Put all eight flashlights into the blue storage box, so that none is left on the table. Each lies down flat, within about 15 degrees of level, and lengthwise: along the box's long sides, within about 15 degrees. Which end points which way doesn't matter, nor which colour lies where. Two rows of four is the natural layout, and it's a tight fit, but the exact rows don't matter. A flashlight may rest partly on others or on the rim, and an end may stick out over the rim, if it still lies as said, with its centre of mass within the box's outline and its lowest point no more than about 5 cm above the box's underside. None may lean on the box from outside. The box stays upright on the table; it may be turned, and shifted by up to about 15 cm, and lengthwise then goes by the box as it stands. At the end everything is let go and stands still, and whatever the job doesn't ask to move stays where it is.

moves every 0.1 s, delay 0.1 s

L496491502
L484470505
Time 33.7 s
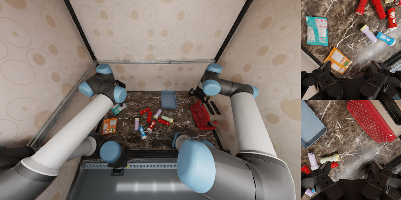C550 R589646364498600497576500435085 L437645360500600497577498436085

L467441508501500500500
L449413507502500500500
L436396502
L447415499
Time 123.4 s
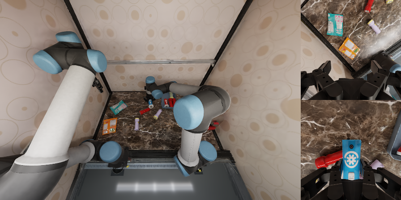C550 R506691406500600500599500514034 L415608360500600500577500436085

R578507589499510500490
R603509601499511500490
R581508574499509500490
R598510579499510500490
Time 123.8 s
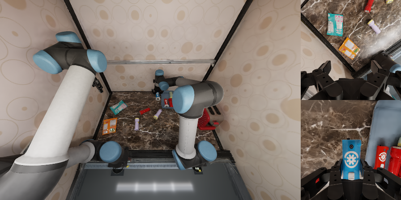C550 R527692430500600500600500505034 L415608360500600500577500436085

R600511572499510500490
R589511560499508500490
R566509542499506500490
R542507525499504500490
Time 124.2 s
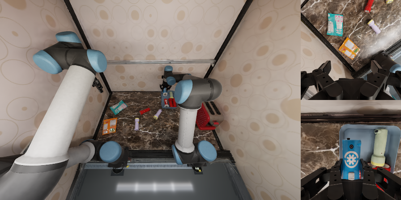C550 R548693447500600500600500498034 L415608360500600500577500436085

R523506513
R512505505
R507505502
R504504500
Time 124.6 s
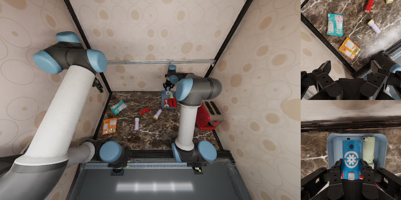C550 R553694450500600500600500496034 L415608360500600500577500436085

R502504500
R501503500
hold
hold
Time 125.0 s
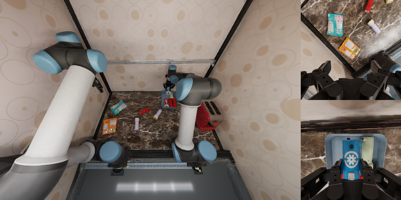C550 R554695450500600500600500496034 L415608360500600500577500436085

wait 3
R499505500
R499511500
R499514500
R499519499
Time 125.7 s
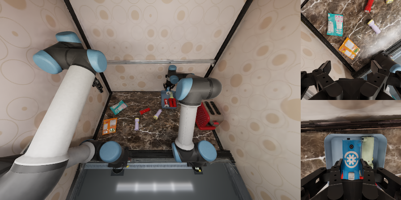C550 R554696450500600500600500496034 L415608360500600500577500436085

R499522498
R499521498
R499523498
R499524498
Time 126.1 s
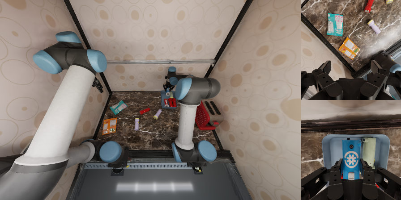C550 R554701450500600500600500496034 L415608360500600500577500436085

R499522498
R499523498
R499524498
R499522498
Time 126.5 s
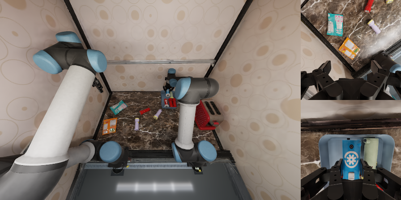C550 R554706450500600500600500496034 L415608360500600500577500436085

R499523498
R499524498
R499522498
R503522498
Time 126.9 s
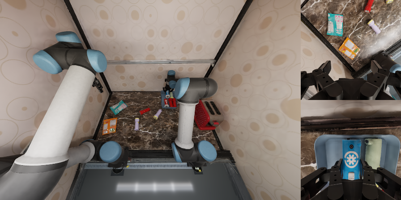C550 R554711450500600500600500496034 L415608360500600500577500436085

R506522498
R511518497
R516515497
R517511497
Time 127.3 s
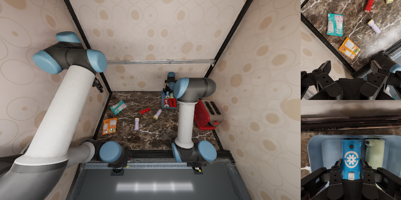C550 R556715450500600500600500496034 L415608360500600500577500436085

R513508498
R509505498
R505503498500500500514
R503502498500500500508
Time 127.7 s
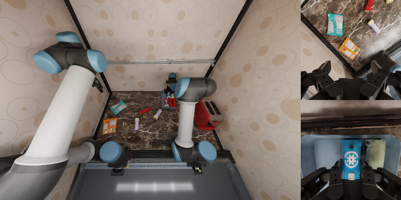C550 R559716450500600500600500496034 L415608360500600500577500436085

R502502498500500500508
R501501498500500500508
R501495498500500500505
R501488499
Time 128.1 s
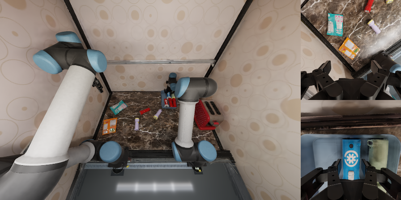C550 R559717450500600500600500496042 L415608360500600500577500436085

R500482500
R500477500
R500474501
R500472501
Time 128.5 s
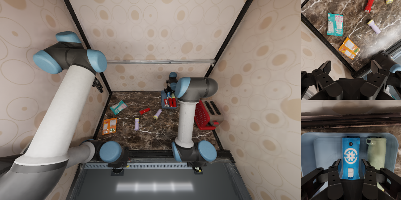C550 R559714449500600499600500496042 L415608360500600500577500436085

R500471502
R500470502
R500476502
R500481503
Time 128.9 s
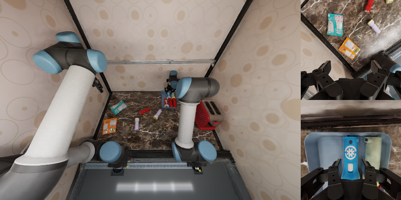C550 R559708449500600499600500496042 L415608360500600500577500436085

R500486503501500500514
R500488503501500500514
R499490503501500500514
R499492502501500500514
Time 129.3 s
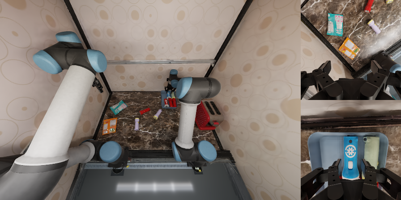C550 R559706449500600499600500496054 L415608360500600500577500436085

R499493502
R499493502
R499494502
R499494502
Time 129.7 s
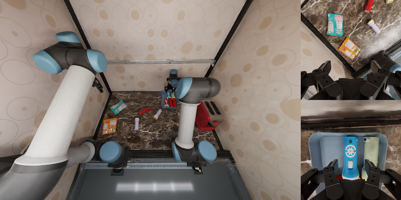C550 R559706449500600499600500496056 L415608360500600500577500436085

R499496502
R499497501
hold
hold
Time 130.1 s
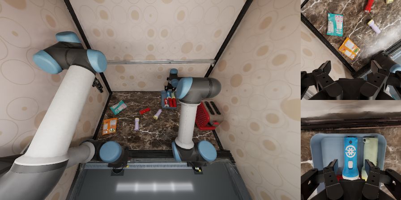C550 R559704450500600500600500496056 L415608360500600500577500436085

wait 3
R499501499
R493502497500502500500
R485502493500505500500
R475502488500508500500
R464502483500512500500
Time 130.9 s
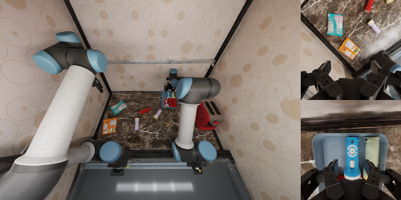C550 R557704449500600500600500494056 L415608360500600500577500436085

R454502477500515500500
R445502472500518500500
R438502466500521500500
R432503460500524500500
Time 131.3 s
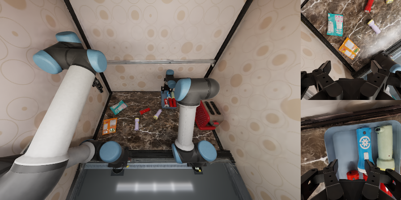C550 R545705443500600500598500481056 L415608360500600500577500436085

R428503455500526500500
R425503449500527500500
R425503445499528499500
R425504441499529499500
